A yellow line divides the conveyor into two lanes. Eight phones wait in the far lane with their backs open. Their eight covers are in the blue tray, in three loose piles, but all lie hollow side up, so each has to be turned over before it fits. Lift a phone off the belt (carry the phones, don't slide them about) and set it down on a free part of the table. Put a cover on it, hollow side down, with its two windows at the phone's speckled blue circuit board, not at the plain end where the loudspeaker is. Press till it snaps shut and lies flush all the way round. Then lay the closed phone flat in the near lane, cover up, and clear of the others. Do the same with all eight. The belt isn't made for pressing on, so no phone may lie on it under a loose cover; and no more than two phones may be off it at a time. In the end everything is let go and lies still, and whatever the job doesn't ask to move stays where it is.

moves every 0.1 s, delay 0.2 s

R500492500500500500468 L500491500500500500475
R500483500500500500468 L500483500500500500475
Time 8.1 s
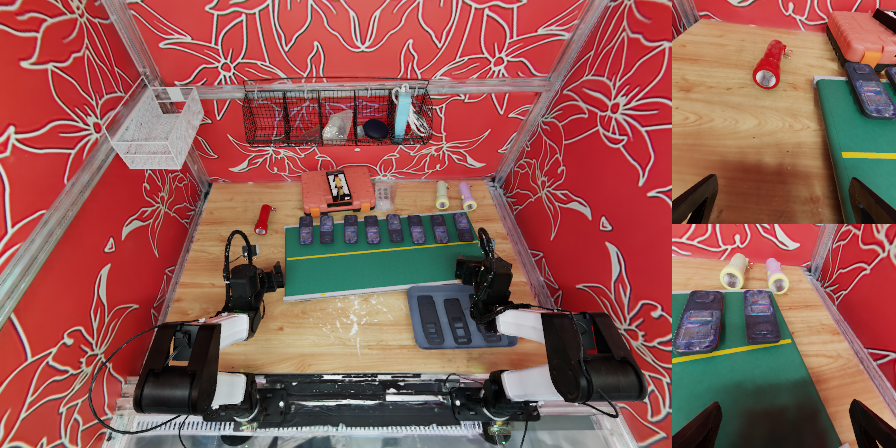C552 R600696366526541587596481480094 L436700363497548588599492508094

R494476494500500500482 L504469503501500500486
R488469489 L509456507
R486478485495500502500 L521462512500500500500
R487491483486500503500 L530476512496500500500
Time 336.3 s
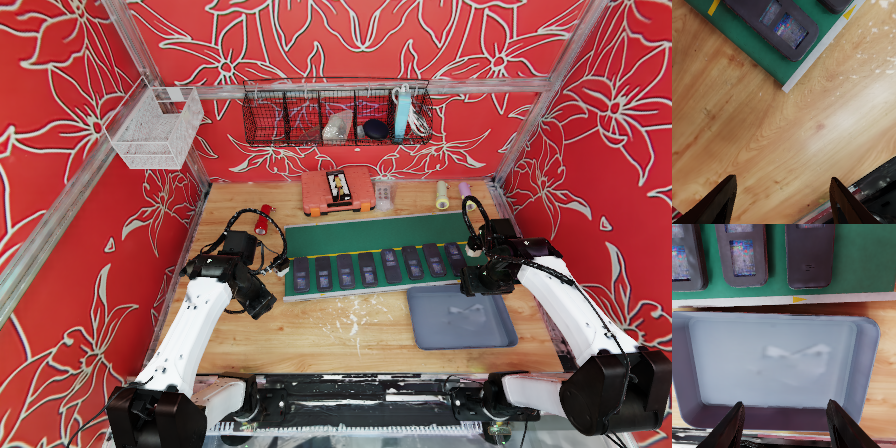C552 R583684334497598518600502509061 L444683328508598519571508430066

R499498490
R499498489
R499497490501500499500
R499497490
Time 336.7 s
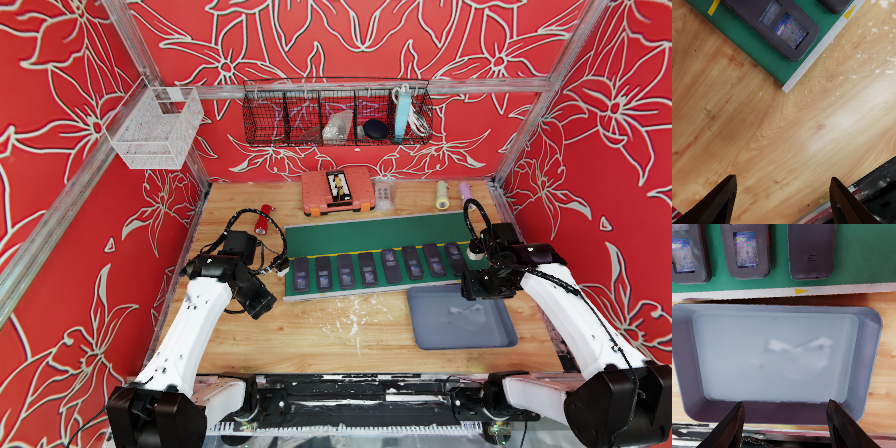C552 R583683332496598519600502508061 L444683328508598519571508430066

R499498493
R499499496
R500500498
hold
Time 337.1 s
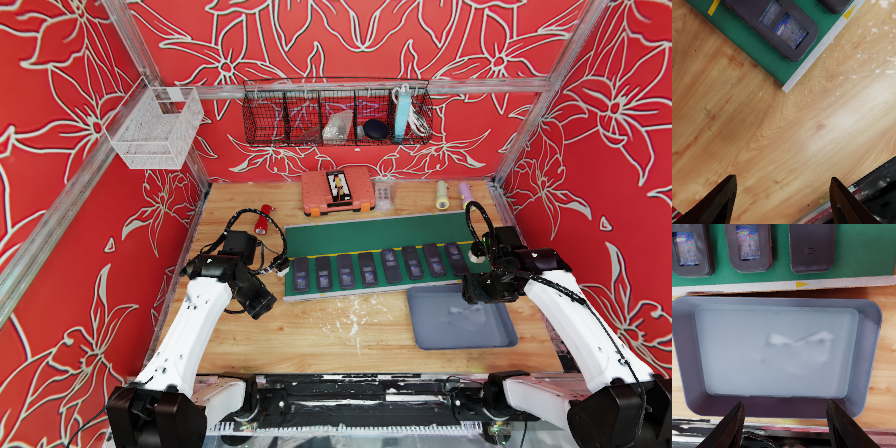C552 R582683330496598519600502508061 L444683328508598519571508430066

hold
R498502506
R496504514498500498500
R493507527497499498500
R491507539496499498500
R489504547498499498500
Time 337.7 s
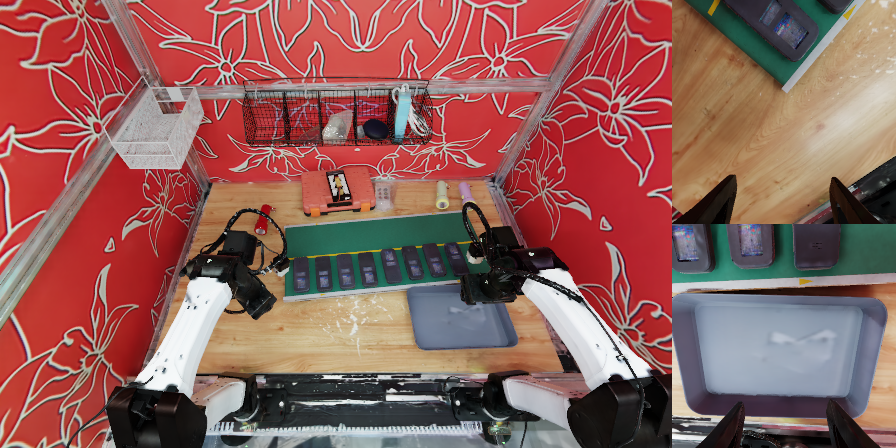C552 R581685330497599514600502509061 L444683328508598519571508430066

R489503549499499499500
R489504547498499499500
R489506546497499499500
R488507544497499499500
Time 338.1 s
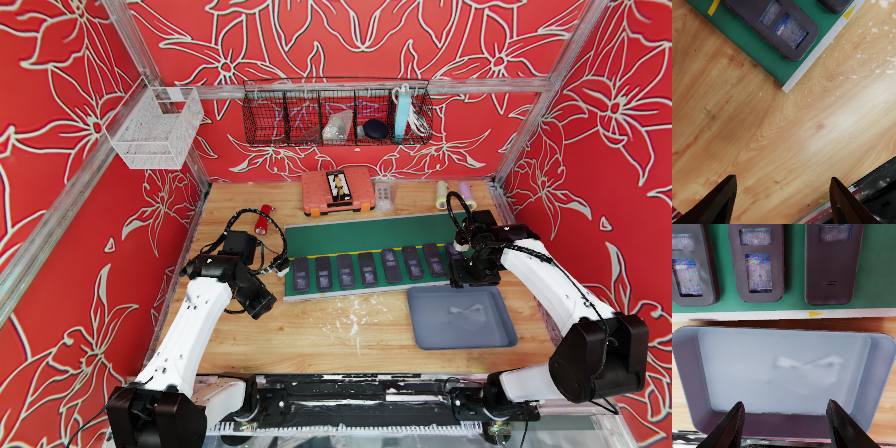C552 R578687342497600509599502510061 L444683328508598519571508430066

R488508541496499499500
R490508535495499499500
R491508530494498499500
R492508523495499499500
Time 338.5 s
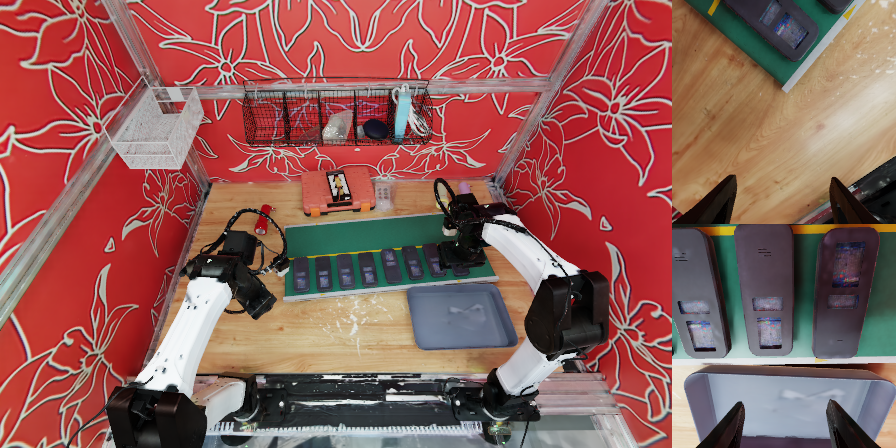C552 R574690356498600506599501511061 L444683328508598519571508430066

R493508519496499500500
R494508514496499500500
R495508513497499500500
R495508512497499500500
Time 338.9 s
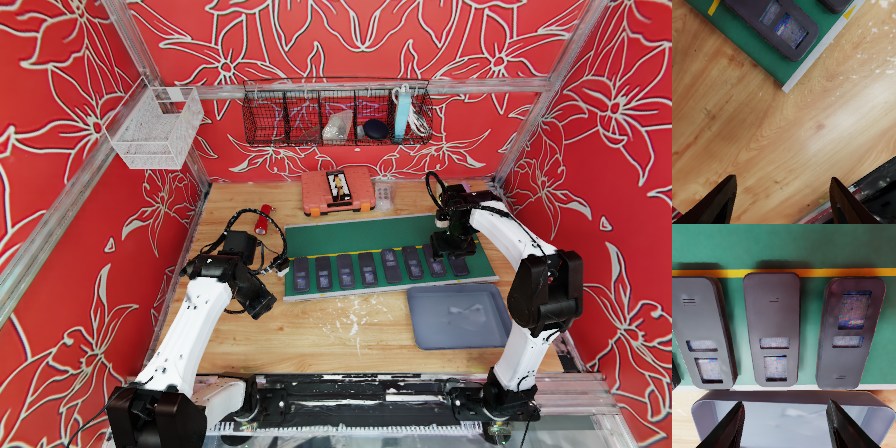C552 R572692365499600503599501512061 L444683328508598519571508430066

R495508510497499499500
R495508509
R496508508
R496508508
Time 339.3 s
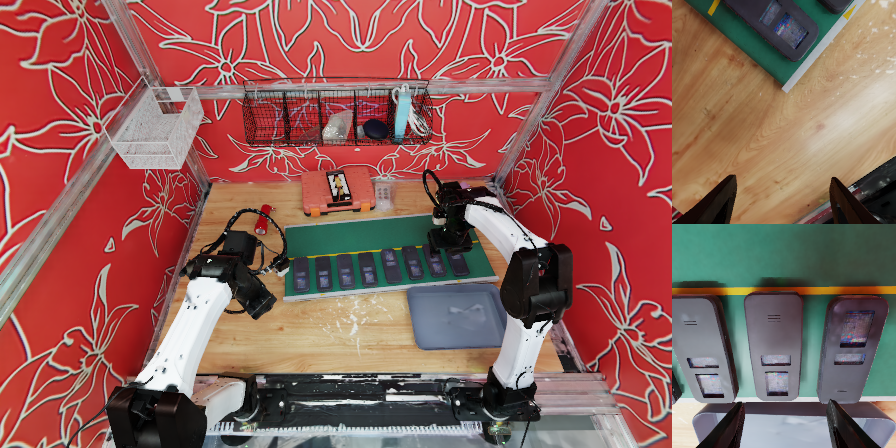C552 R571694368499600501599501512061 L444683328508598519571508430066

R497507509
R496508509498499500500
R496508508
R497507506
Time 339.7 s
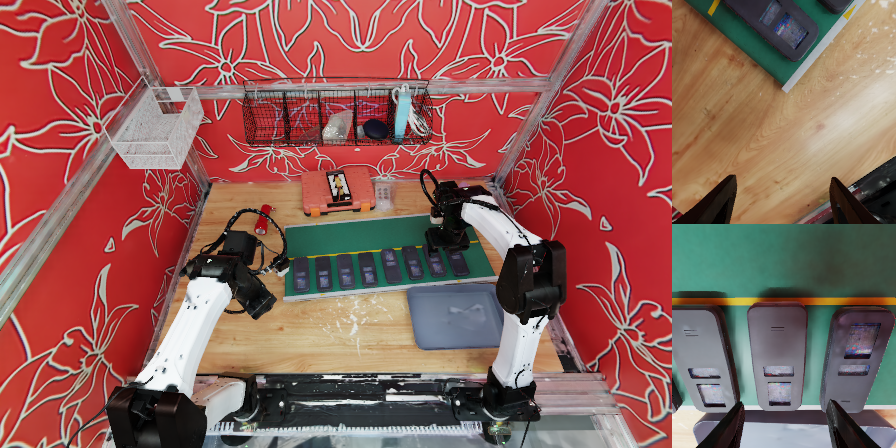C552 R571696370499600501599501512061 L444683328508598519571508430066

R497505504
R498504503
R498503503
R498504502
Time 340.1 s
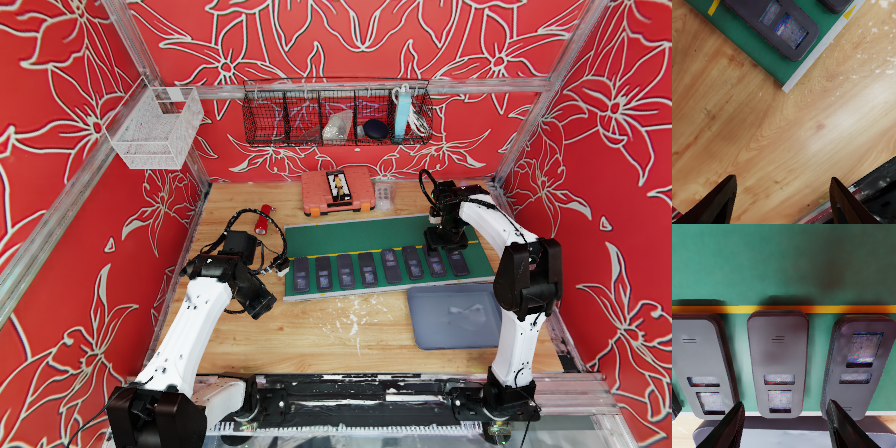C552 R571697371499600500599501512061 L444683328508598519571508430066

R498504502
R498504501
R499502501
R499500500
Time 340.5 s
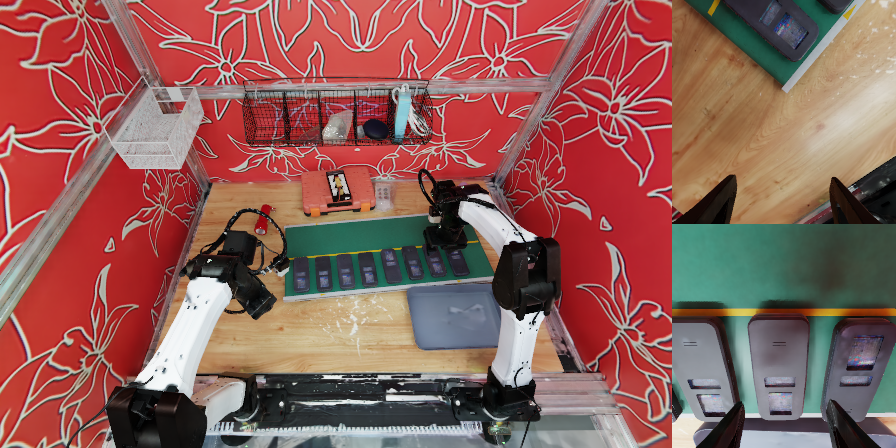C552 R570697371499600500599501512061 L444683328508598519571508430066

hold
hold
hold
R500505500
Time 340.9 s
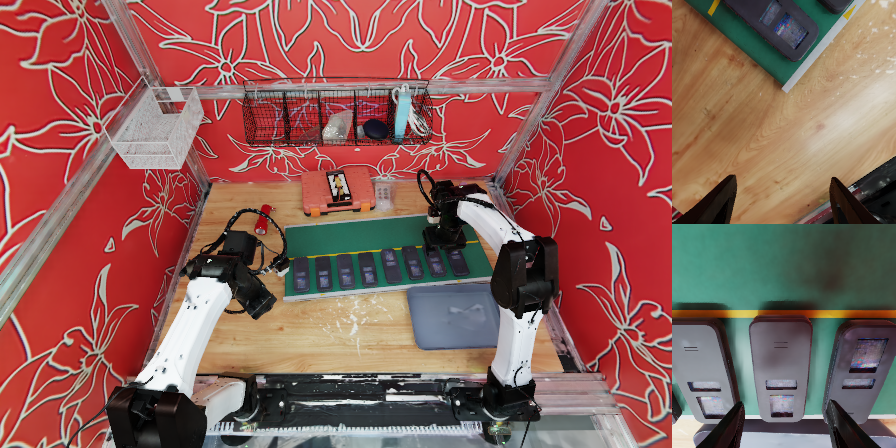C552 R570697371499600499599501513061 L444683328508598519571508430066

R499510500
R499514499
R499517499
R499517499
R499515500
R499515500
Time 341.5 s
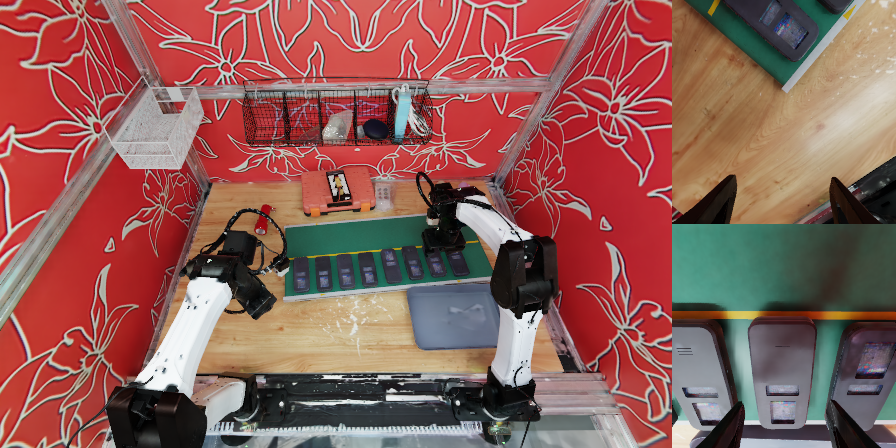C552 R570700371499600499599501513061 L444683328508598519571508430066

R499515499
R499515499
R499516499
R500513499
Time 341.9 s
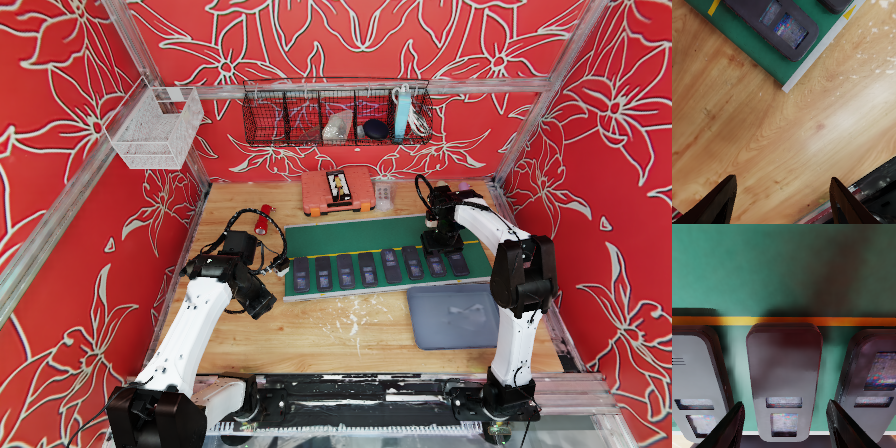C552 R569703371499600499599501513061 L444683328508598519571508430066

R500510499
R500507499
R500506499
R500507498
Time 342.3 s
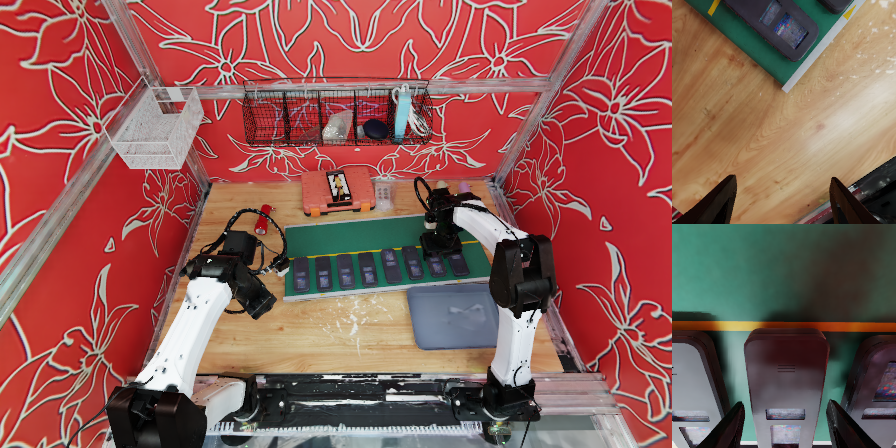C552 R569704371499600500599501513061 L444683328508598519571508430066

R501506498
R500504499
hold
hold
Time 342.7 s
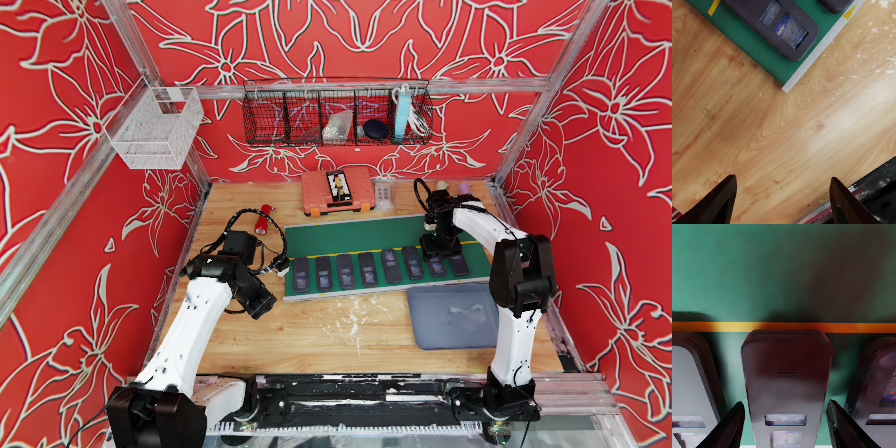C552 R569706371499600499599501513061 L444683328508598519571508430066

hold
hold
R500500500500501501460
R500500500500501501460
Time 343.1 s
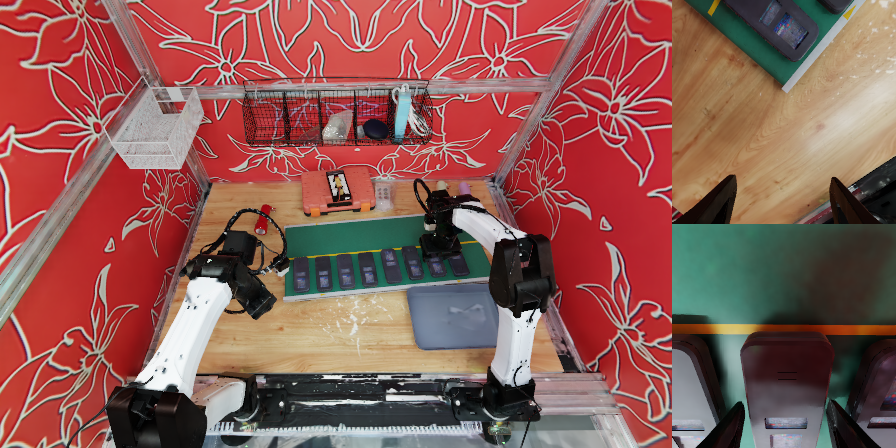C552 R569706371499600499599501513061 L444683328508598519571508430066

R500500499500500501460
R500500499500500501460
R500500499500500501460
hold
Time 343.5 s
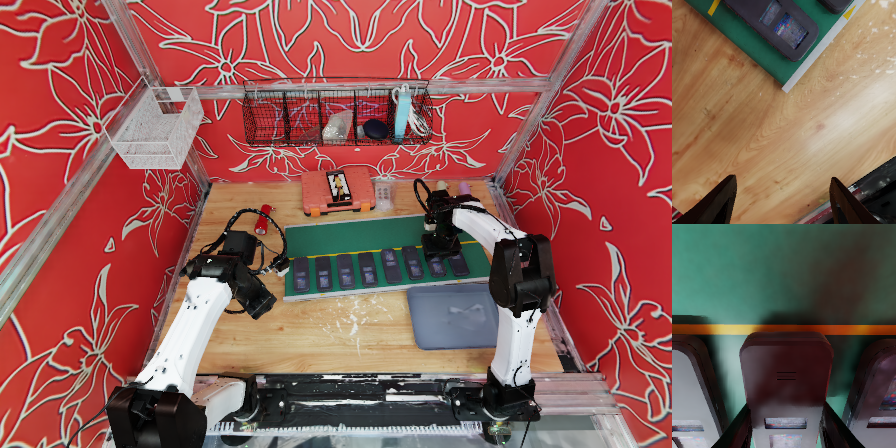C552 R569706371499600499599501513047 L444683328508598519571508430066

hold
R500493498
R500486496
R500487494
R500488492
R500490492
R501492491
R501494492
R501496493
R501499493
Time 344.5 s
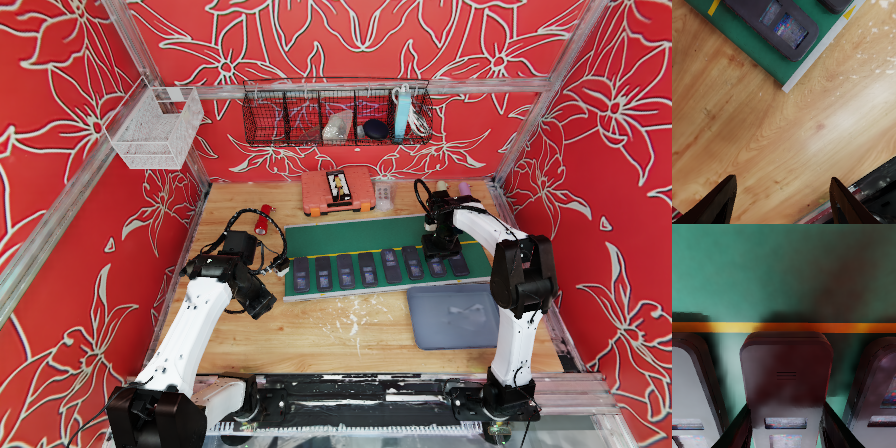C552 R569706371499600501599501513047 L444683328508598519571508430066

R501500492
R501500492
R501500492
R501500492
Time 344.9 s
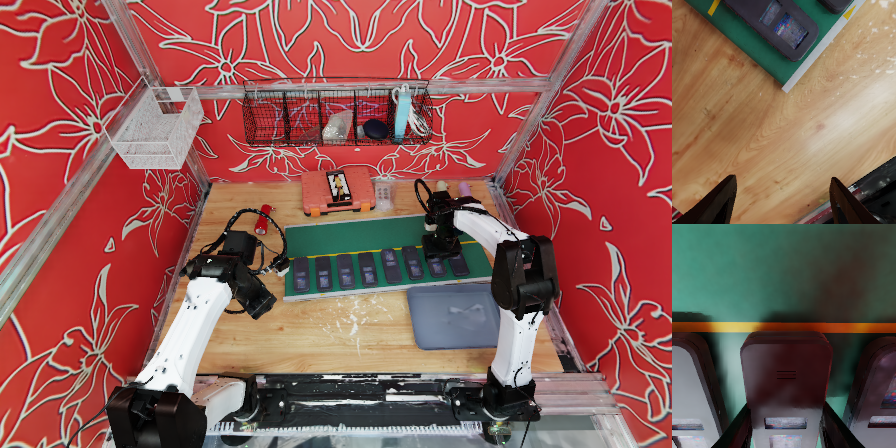C552 R569706371499600502599501513047 L444683328508598519571508430066

R501500492
R501500493
R501500492
R501500492
R501500492
R501492494
R500485496497500500490
R500485493497500500490
R501485493
R501487498
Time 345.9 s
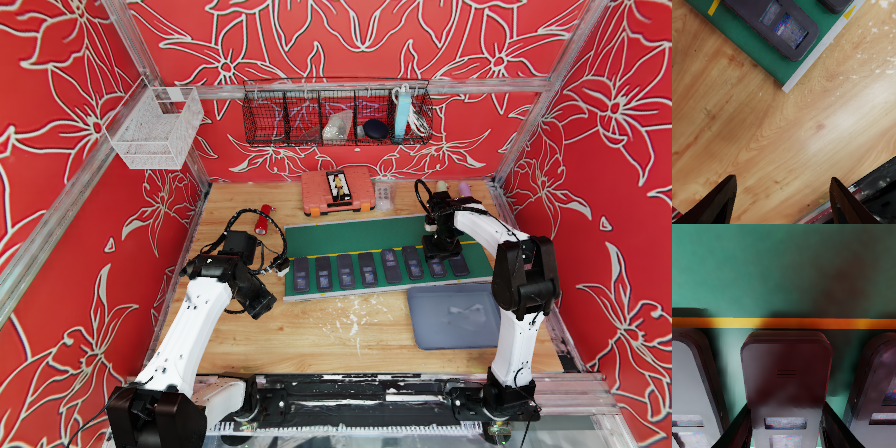C552 R569706370498600500599502513047 L444683328508598519571508430066

R501487502
R501487503
R501487503503500500490
R501487503503500500490
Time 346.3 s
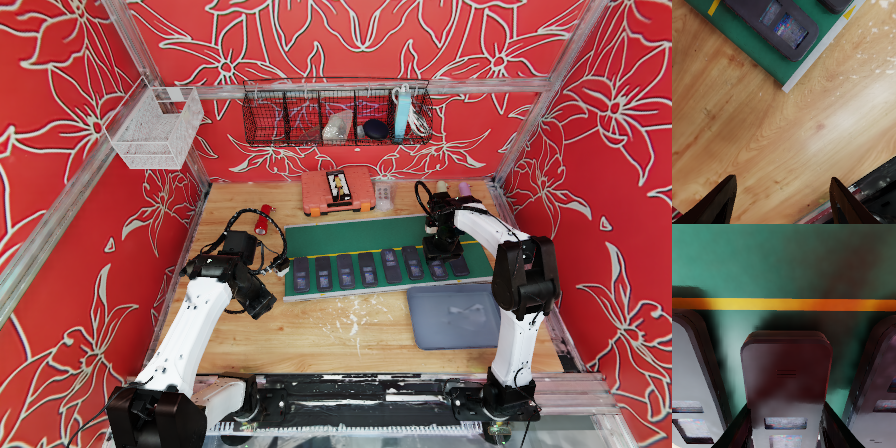C552 R569705368498600497599502513047 L444683328508598519571508430066

R501487503503500500490
R500487503
R500488504503500500490
R500489505503500500490
R500492506503500500490
R500496503
hold
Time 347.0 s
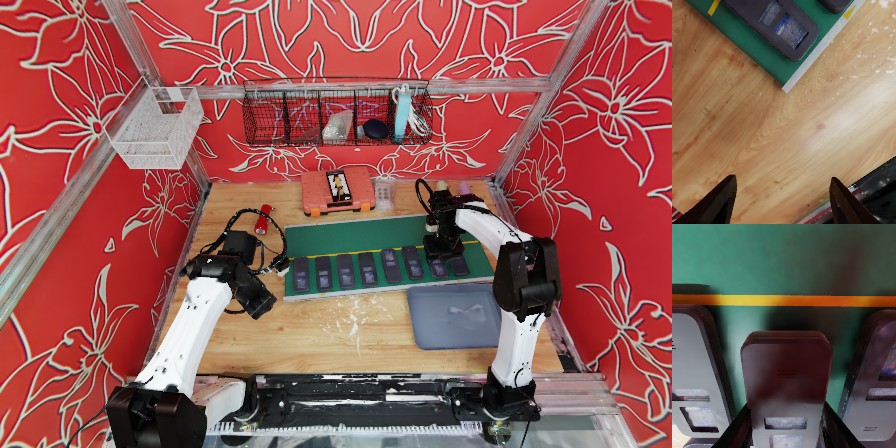C552 R569702368498600498599502513047 L444683328508598519571508430066

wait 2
R501504501
R500506501
R500508501
R500510501
R500512501
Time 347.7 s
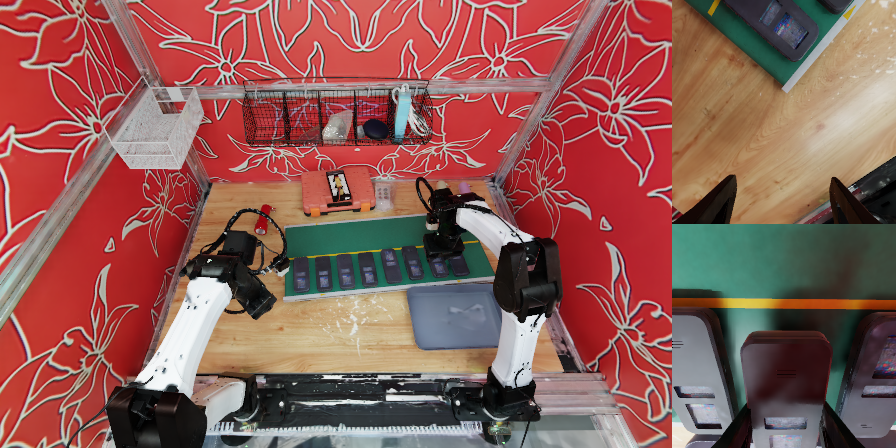C552 R569702368498600499599502513047 L444683328508598519571508430066

R500514500
R500515499
R501516498
R501516498
